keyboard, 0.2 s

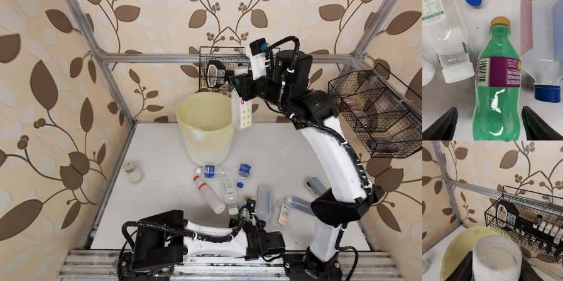R 87 302 503, -53 19 83, 84 1 54, 43. L 124 744 181, 8 83 55, 98 4 -20, 74. Camera 802, 0 77 63, 100 0 0

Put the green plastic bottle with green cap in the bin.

R> a31 f12 w28 i3 q1 j3 x32 L> f17 w6
